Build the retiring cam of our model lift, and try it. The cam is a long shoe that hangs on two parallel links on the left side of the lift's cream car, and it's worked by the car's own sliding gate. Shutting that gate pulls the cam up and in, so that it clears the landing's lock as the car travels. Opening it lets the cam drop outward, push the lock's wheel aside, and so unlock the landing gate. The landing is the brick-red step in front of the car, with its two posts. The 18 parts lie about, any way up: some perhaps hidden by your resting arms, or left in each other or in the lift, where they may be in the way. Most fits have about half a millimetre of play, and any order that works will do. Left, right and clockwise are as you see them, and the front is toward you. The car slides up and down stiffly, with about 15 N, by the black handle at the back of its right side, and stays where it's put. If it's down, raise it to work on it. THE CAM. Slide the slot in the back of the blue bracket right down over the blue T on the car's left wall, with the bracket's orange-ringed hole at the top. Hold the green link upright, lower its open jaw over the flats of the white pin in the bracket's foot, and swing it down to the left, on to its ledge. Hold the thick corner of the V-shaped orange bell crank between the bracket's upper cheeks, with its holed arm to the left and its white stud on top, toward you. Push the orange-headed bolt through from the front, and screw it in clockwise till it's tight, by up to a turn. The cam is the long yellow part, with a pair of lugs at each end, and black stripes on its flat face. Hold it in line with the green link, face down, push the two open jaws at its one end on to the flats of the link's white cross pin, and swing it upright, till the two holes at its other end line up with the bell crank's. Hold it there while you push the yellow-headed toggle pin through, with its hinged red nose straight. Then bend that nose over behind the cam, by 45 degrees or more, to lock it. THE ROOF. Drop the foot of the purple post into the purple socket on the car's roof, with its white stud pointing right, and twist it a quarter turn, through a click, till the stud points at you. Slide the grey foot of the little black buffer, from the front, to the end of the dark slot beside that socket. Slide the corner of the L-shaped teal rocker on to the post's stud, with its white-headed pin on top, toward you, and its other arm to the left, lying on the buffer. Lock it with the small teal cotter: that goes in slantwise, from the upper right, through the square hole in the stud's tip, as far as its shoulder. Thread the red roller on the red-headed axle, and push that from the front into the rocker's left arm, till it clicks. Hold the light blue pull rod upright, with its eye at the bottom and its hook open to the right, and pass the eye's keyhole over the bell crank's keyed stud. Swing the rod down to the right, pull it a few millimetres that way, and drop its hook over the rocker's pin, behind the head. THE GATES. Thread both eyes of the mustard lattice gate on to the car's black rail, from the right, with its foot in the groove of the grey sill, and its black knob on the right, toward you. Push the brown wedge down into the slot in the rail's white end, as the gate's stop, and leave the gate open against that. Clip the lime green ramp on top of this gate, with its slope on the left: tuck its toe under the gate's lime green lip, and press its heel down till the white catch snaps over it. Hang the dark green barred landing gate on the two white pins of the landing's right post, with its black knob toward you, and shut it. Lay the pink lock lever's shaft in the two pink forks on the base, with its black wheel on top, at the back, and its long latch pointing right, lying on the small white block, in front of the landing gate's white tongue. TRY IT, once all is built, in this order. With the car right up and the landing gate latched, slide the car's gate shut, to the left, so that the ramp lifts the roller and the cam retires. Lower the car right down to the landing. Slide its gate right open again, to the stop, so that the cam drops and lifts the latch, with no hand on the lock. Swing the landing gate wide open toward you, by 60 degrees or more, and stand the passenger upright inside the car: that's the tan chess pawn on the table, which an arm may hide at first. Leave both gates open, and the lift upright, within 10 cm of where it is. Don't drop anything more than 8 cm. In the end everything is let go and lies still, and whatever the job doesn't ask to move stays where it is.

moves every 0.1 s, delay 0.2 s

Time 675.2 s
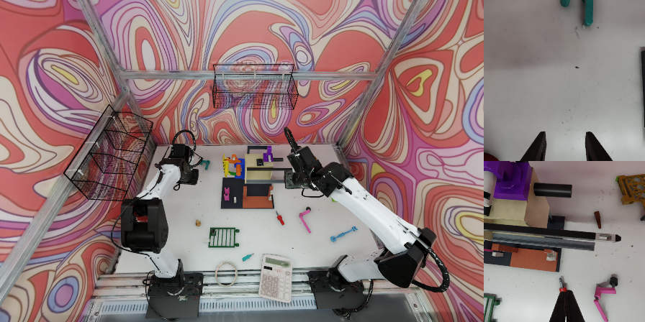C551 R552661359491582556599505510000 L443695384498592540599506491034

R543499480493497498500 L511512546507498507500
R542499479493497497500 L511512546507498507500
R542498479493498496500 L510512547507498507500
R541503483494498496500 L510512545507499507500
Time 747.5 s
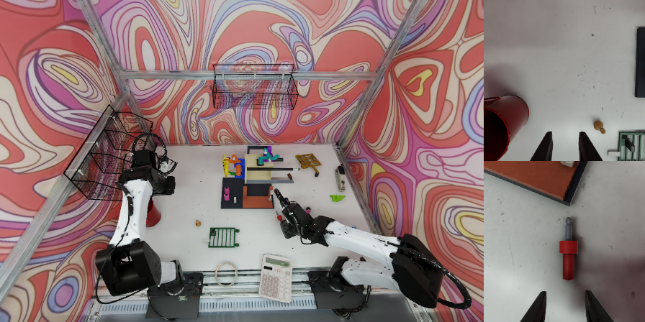C551 R549713336481587546593500538034 L427675357505591540600495501022

R497512507
R496509507
R497508507
R498508505502500500500
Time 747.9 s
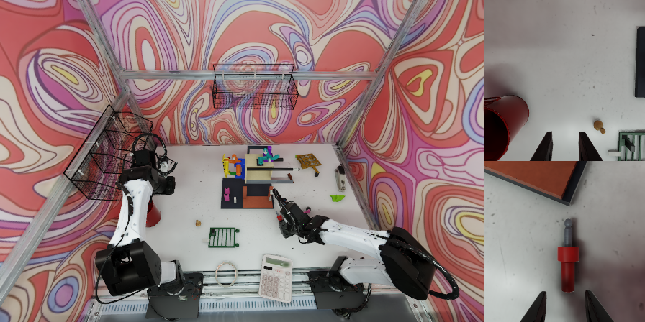C551 R548717338482587545593500538034 L427675357505591540600495501022

R498508505
R498508505
R498508505
R499505504
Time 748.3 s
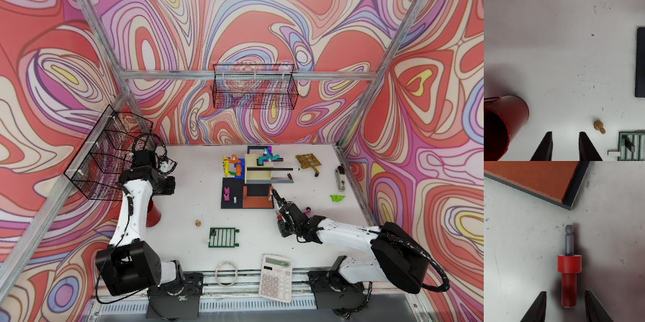C551 R547720339481587546593500538034 L427675357505591540600495501022

R500503503
R501501502
R502501501
R503502500
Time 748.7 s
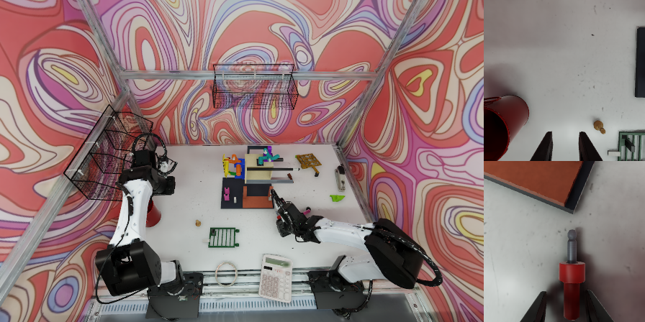C551 R546721340481586547592500538034 L427675357505591540600495501022

R503502499
R503502499
R502501499
hold
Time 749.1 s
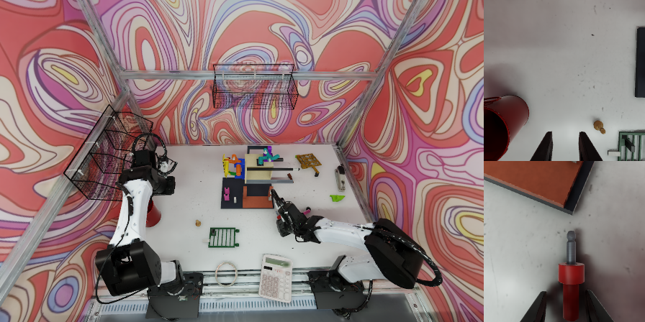C551 R547721340481586547592500538034 L427675357505591540600495501022

hold
hold
R501500500500501500466
R500500500500500500466
R500500500500500500487
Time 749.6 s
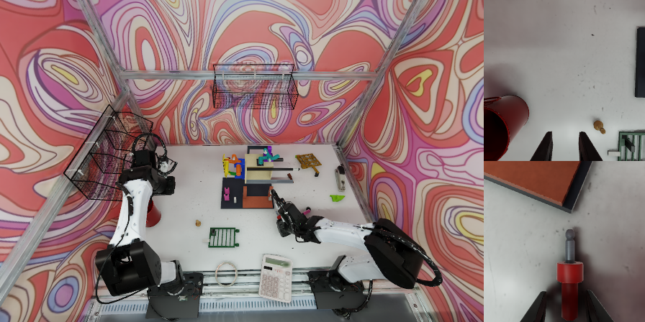C551 R547721340481586547593500538013 L427675357505591540600495501022

R500500500500500500489
R500500500500500500489
R500500500500500500489
hold
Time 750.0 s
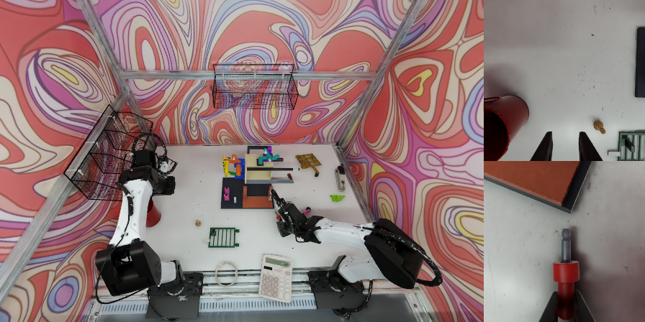C551 R547721340481586547593500538012 L427675357505591540600495501022

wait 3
R500488500
R500476500
R495459499499503503490
R488443500501505506490
R482432497500507510490
R481430490498508511490
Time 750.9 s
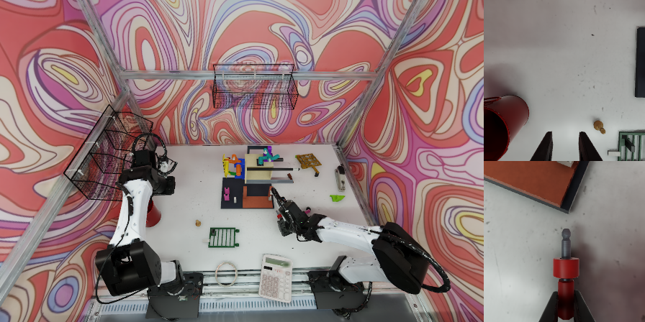C551 R546713341481586547593501536012 L427675357505591540600495501022

R481431487495507512490
R481432486493507512490
R479434490492506512490
R475434493491505512490
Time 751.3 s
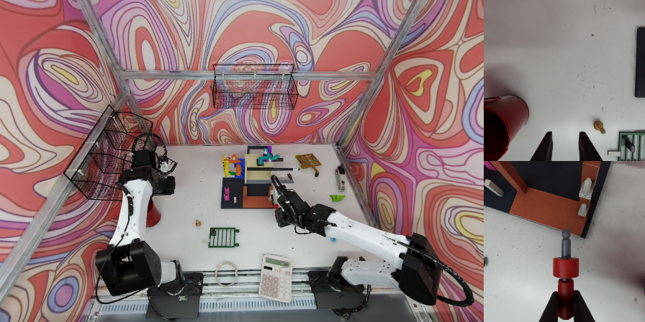C551 R539693340474583549594510532012 L427675357505591540600495501022

R472439503491507512490
R470446511490510511490
R473459518491514513490
R475467523492517515490
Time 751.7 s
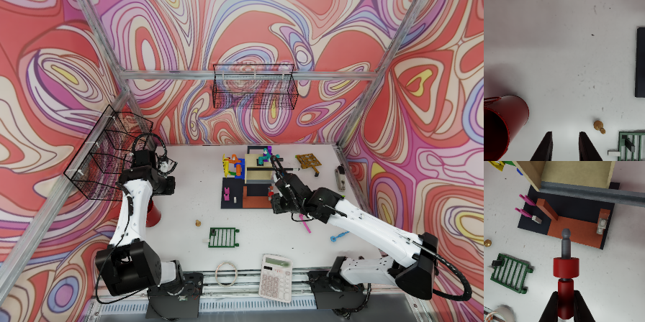C551 R529669344466581548594525524012 L427675357505591540600495501022

R484479518494515514490
R489486512496511512490
R493489508497508511490
R492487508499506511490
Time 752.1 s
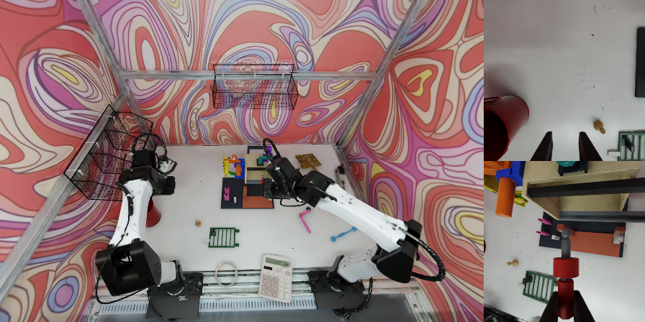C551 R523663350465580549593535509012 L427675357505591540600495501022

R490486510500505512490
R489486511501504512490
R489487509501503510490
R491489506501502508490
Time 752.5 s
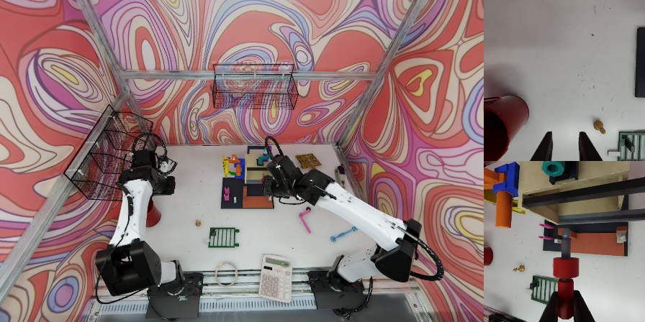C551 R522662352463578550591541503012 L427675357505591540600495501022

R492491504501501506490
R493491503501500505490
R493492502501500504490
R494492502500500504490
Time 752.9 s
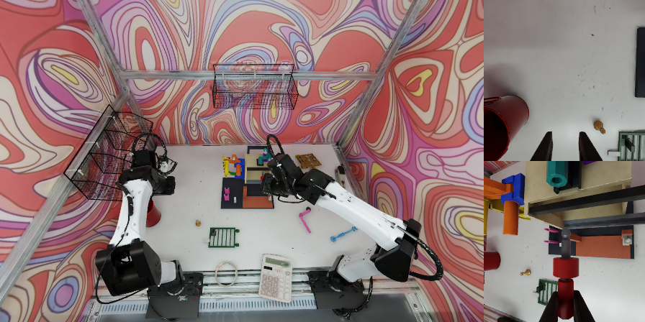C551 R522661353462577551590544502012 L427675357505591540600495501022

R494492502500500504490
R495492502501500503490
R497493502
R499496501
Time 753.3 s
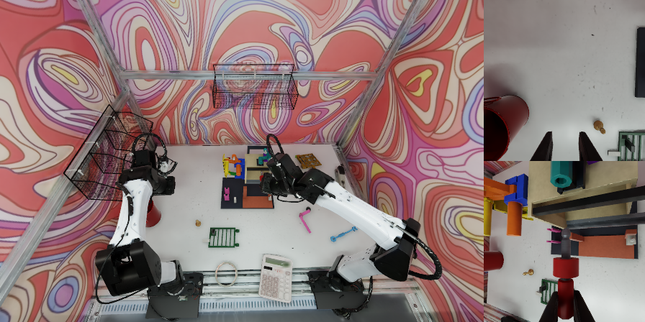C551 R520660353460576551589546502012 L427675357505591540600495501022

hold
hold
hold
R501500505
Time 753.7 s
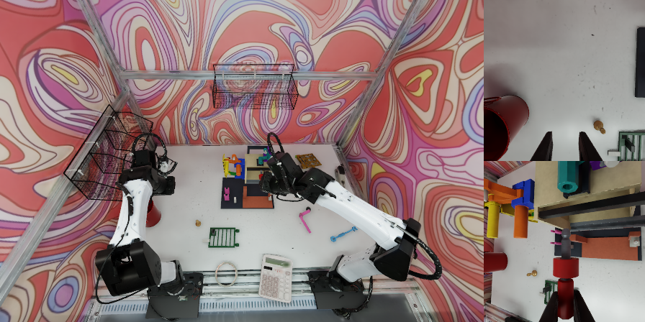C551 R520659354459575551588547502012 L427675357505591540600495501022

R501500510
R501500509
R500502510500498499490
R500501508
R500501509
R500501509
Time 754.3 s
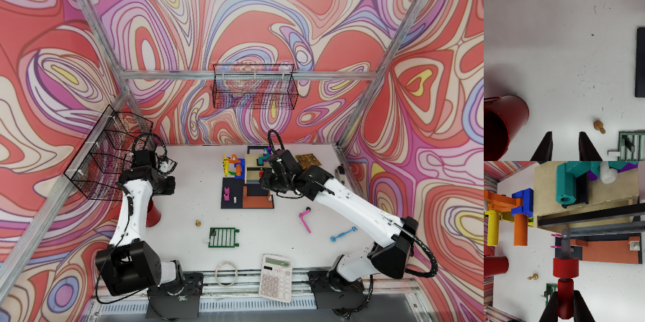C551 R520659357459575551588548500012 L427675357505591540600495501022

R500501509
R500501509
R500501507
R499502504
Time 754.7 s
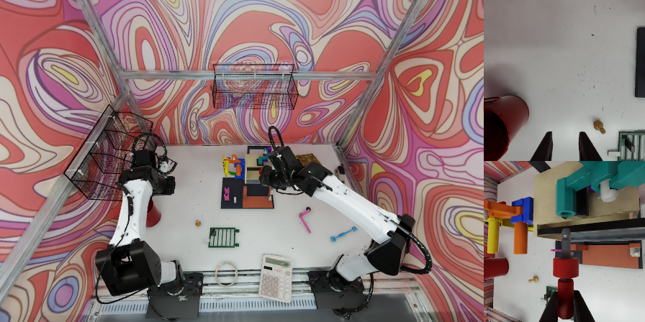C551 R520659360459575551588548500012 L427675357505591540600495501022

R499502502
hold
hold
hold
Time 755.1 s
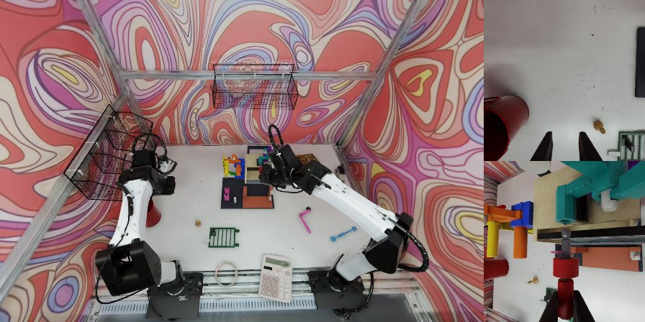C551 R520659361459575551588548501012 L427675357505591540600495501022

R500502503
R500502506502499500490
R500502508503499501490
R500502509504499501490
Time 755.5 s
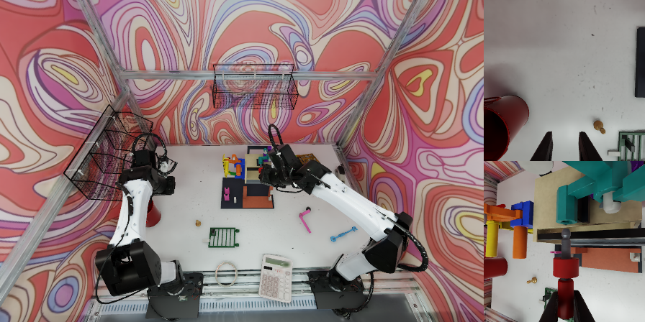C551 R520659362458575551588547502012 L427675357505591540600495501022

R500505505
R500507502
R501508499
R501507499
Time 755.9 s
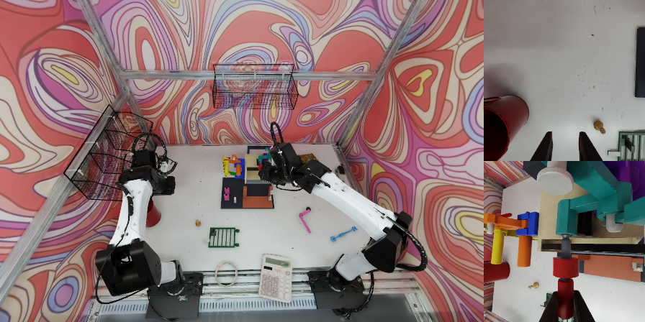C551 R520658364457573553587549505012 L427675357505591540600495501022

R501507499
R501507499
R501506498
R500504498
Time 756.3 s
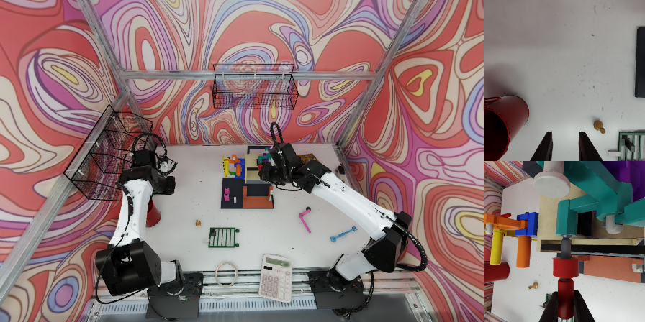C551 R520659365457573553587548505012 L427675357505591540600495501022

R500501498
R501501498
R501501498
R501501498
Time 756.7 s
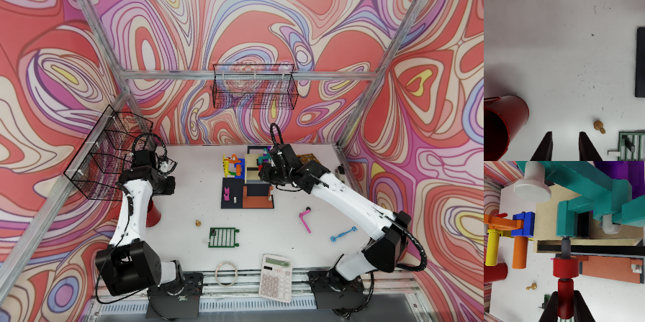C551 R520660365457573554588548505012 L427675357505591540600495501022

R501501498
R501501498
R501501498
R501501498
R501501499
R501501499
R501501503498500500490
R501500507497500499490
R500499506497500499490
R499499509497500499490
R498499511497500499490
R498499513497500499490
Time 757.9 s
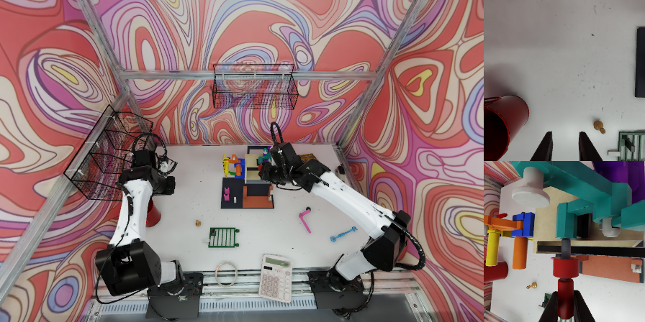C551 R520659365457574552587548504012 L427675357505591540600495501022

R498499513497500499490
R497500513497500499490
R497500514
R497500513
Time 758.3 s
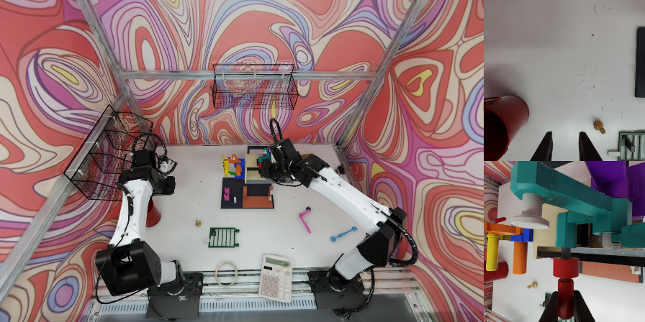C551 R520659367457576549588548503012 L427675357505591540600495501022

R497501513
R497501513
R497501513
R497501514
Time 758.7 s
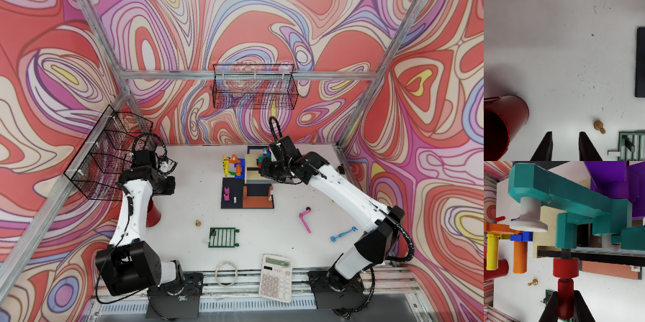C551 R520659367457577547588548502012 L427675357505591540600495501022

R497501513
R497501513
R497502513
R497502513
R497501513
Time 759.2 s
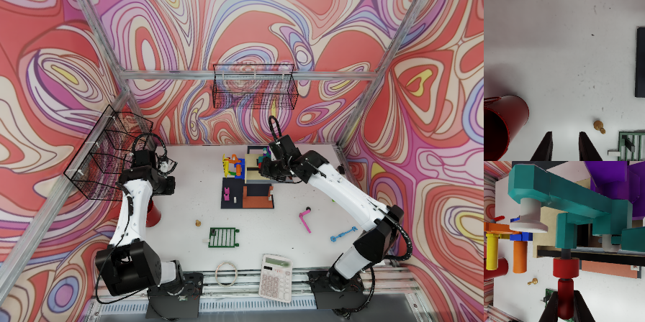C551 R520658367457578546588547502012 L427675357505591540600495501022

R497502513
R497502513
R497502513
R497502510
R498502506
R498502503
R499502500
R499502504
R499502507
R500502509
R499502511
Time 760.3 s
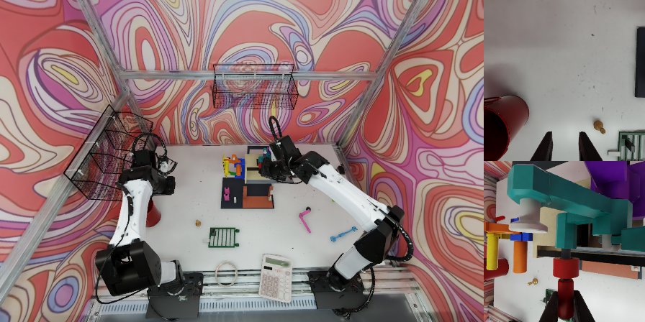C551 R520659367457577547588548502012 L427675357505591540600495501022

R499502514
R499502517
R499502516
R499502516
R499502516503501500490
R499502516503501500490
